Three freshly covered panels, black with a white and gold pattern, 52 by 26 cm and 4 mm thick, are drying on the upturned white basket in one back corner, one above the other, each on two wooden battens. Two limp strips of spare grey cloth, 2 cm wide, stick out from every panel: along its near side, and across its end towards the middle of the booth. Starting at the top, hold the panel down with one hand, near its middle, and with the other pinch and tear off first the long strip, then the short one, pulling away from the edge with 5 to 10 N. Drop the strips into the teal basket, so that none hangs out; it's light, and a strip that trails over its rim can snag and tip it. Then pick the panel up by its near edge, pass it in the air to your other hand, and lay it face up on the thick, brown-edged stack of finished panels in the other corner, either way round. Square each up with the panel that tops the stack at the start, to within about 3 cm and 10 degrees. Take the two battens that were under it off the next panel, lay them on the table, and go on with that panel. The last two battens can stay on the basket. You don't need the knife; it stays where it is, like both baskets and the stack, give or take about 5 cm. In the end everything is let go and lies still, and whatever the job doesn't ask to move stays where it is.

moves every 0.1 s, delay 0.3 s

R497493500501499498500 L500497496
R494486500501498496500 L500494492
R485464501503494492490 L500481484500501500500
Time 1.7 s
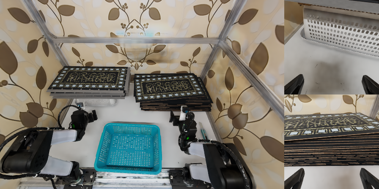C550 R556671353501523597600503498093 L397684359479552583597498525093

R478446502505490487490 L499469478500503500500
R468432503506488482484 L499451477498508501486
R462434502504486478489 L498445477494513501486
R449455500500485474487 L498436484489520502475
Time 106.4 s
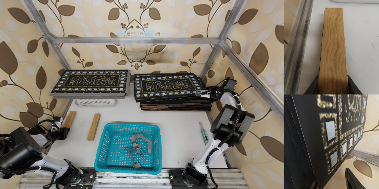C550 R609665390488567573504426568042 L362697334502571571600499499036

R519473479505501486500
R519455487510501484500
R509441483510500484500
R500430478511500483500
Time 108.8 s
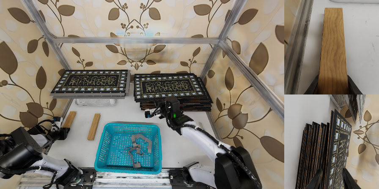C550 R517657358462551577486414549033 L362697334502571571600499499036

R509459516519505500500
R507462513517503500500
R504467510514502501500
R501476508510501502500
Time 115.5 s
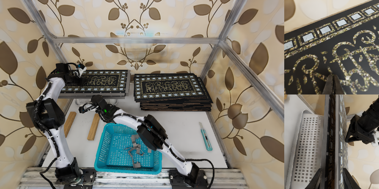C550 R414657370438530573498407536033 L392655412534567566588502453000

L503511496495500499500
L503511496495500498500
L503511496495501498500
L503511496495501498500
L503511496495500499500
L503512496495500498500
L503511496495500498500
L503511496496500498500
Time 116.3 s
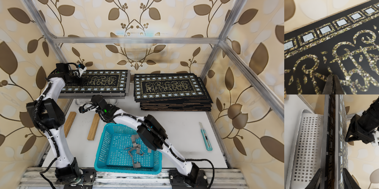C550 R414657371439530573498407536033 L392655412533567566588502453000

L503511496496500498500
R504499505501501500500 L501511496496501498500
R508499510501502500500 L498511496496501498500
R513499516500503500500 L496510496496501498500
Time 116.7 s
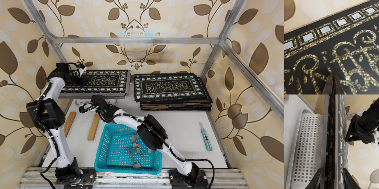C550 R414657371439529573498407536033 L392655412533568566588502453000

R518500522500504500500 L494510496496500498500
R519501523500505500500 L494510496497500498500
R518501521500504500500 L494510496497500498500
R510501511500502500467 L494510496497500498500
R504501505500501500467 L494510496497500498500
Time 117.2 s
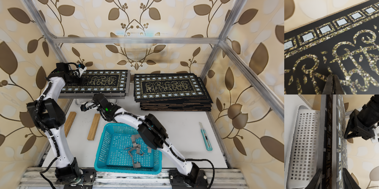C550 R417657375440529575500407536033 L392655412534568565588502453000

R500500500500500500487 L494510496497500499500
L494510497
L494510496
L494510496
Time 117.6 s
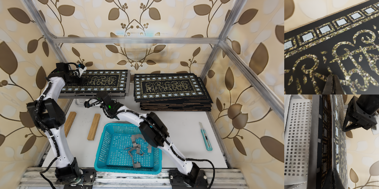C550 R421656379443528577501406535001 L393655412534568565588501453000

R500501497 L494510497
R500501494 L494510496
R500501488 L494510497
R500500481 L494510497
R499500471499499497500 L494510497
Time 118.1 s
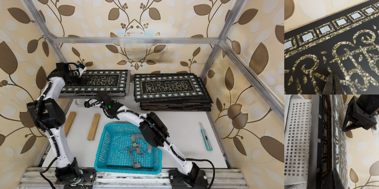C550 R421656379443528577501406535001 L393655412534568565588501452000

R498500462498498495500 L494510497
R495504453497492489500 L492510498
R494506449496487485500 L491510499
R494505448496480479500 L491510499
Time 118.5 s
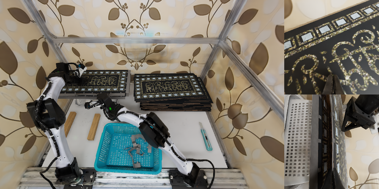C550 R422657377443526578503406534001 L393655412536568564588500452000

R497506449496475474500 L491510499
R499506449497473474500 L491510499
R500508445496472475500 L490510499
R498507438495472479500 L490510499
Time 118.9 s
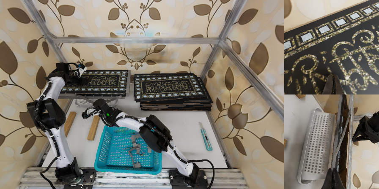C550 R418662363438537569486408537001 L393655412536568564587499451000

R497507432494472481500 L490510499
R497499438495475486500 L490510499
R498492445496478490500 L490510499
R499474467500484499500 L490510499
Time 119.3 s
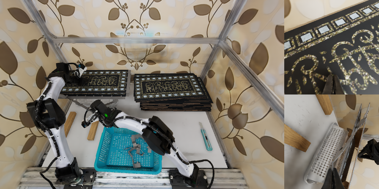C550 R417664350433552552460415534001 L394655412537568564587499451000

R499458485504489506500 L490510499
R498441505508494514500 L490510499
R496429518511497520500 L490510499
R495422527513499524500 L490510499
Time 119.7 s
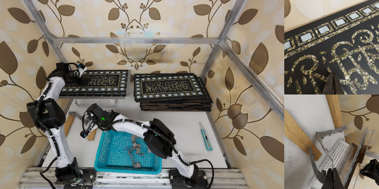C550 R415665337430560538447420529001 L394655412537568564587499451000

R496418533515501526500 L490510499
R496414531516501528500 L490510499
R495407528517501529500 L490510499
R498400521518501531500 L490510499
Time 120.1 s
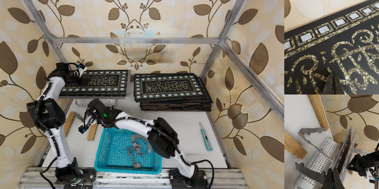C550 R414653342422547541459412522001 L394655412537568564587499451000

R502398517519501532500 L490510499
R510401509519501531500 L490510499
R517399503520501532500 L490510499
R523396498521502532500 L490510499
